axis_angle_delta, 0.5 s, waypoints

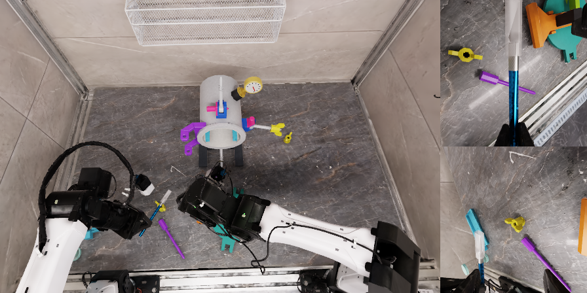R 209 111 145, 31 60 -73, -30 -67 -68, 59. L 163 226 141, 1 -47 -88, -46 -79 41, 7. Camera 33 30 838, 45 -2 -89, -4 -100 0

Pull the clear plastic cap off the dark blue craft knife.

right position: 0.9 2.6 1.9; rotation: 0.86 -0.08 -0.50 6.3; gripper: 5.9
left gripper: 0.0
